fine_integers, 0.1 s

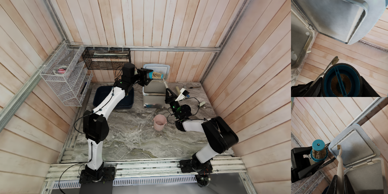R 417 -163 275, 91 26 31, 40 -66 -63, 9. L 502 -53 338, 49 -85 -20, 38 0 93, 56. Camera -92 52 865, 61 -8 -79, -9 -100 3
41656,-16258,27484,-14559,3316,-17991,890,50194,-5336,33769,16102,7342,1312,5610

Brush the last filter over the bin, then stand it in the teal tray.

40842,-14561,24702,-13582,5153,-15396,0,50762,-5986,30385,15892,8661,-802,1536
